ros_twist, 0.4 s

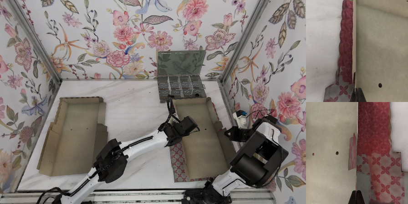R 259 -460 104, 50 35 -79, -3 -91 -42, 2. L 326 -227 89, 61 -30 -73, -1 -93 37, 2. Camera -108 -28 900, 60 -8 -79, -11 -99 2

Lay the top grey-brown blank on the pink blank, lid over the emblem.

right_twist: {linear: {x: 0.001, y: 0.004, z: -0.036}, angular: {x: 0.00, y: 0.00, z: 0.00}}
right_gripper: {position: 0.000}
left_twist: {linear: {x: -0.001, y: 0.001, z: -0.031}, angular: {x: 0.00, y: 0.00, z: 0.00}}
left_gripper: {position: 0.000}
